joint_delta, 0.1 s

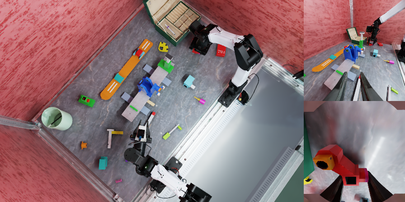R joints -10 101 64 -49 -2 66, 310 -356 31, 5 0 -100, -97 -25 -5, 47. L joints 7 55 19 17 65 17, 256 180 190, 50 -85 -15, -86 -51 0, 26. Camera 149 255 1323, 13 -16 -98, -77 -64 0

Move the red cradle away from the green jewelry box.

R500507483510499500455
